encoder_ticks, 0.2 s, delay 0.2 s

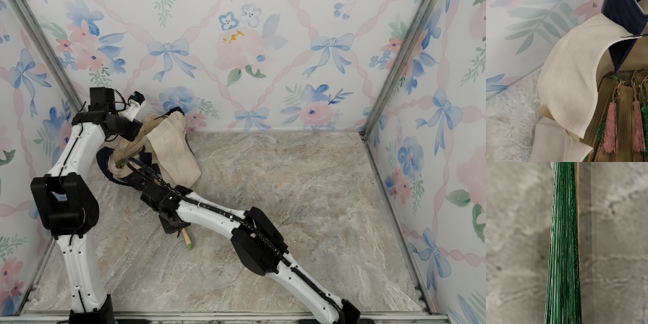R joints 58 148 133 -59 11 30, 322 157 16, 30 13 -94, 45 -89 2, 9. L joints 4 128 123 -42 10 33, 597 317 190, 69 -14 -71, -44 -86 -26, 2. Camera -122 -52 876, 63 0 -77, 0 -100 0
2710,3733,3558,1382,2177,2387,9,2099,3499,3449,1575,2165,2422,2

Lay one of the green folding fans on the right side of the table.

2710,3728,3552,1392,2175,2388,0,2097,3500,3455,1558,2156,2419,0
